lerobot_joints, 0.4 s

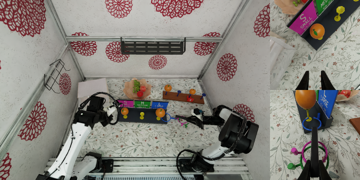R joints -32 97 53 -63 -56 -107, 265 -306 97, 31 78 -55, 93 -37 1, 14. L joints -12 59 59 -59 11 37, 240 224 207, 47 -27 -84, -74 -64 -20, 21. Camera -115 75 894, 63 -1 -78, 0 -100 0
{"right_j1.pos": -32.1, "right_j2.pos": 96.7, "right_j3.pos": 53.5, "right_j4.pos": -63.0, "right_j5.pos": -55.8, "right_j6.pos": -107.5, "right_grip.pos": 15, "left_j1.pos": -12.2, "left_j2.pos": 59.1, "left_j3.pos": 58.7, "left_j4.pos": -58.9, "left_j5.pos": 10.8, "left_j6.pos": 36.8, "left_grip.pos": 22}

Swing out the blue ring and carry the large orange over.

{"right_j1.pos": -35.1, "right_j2.pos": 91.7, "right_j3.pos": 49.6, "right_j4.pos": -64.4, "right_j5.pos": -55.1, "right_j6.pos": -107.1, "right_grip.pos": 0, "left_j1.pos": -12.2, "left_j2.pos": 59.1, "left_j3.pos": 58.7, "left_j4.pos": -58.9, "left_j5.pos": 10.8, "left_j6.pos": 36.8, "left_grip.pos": 23}
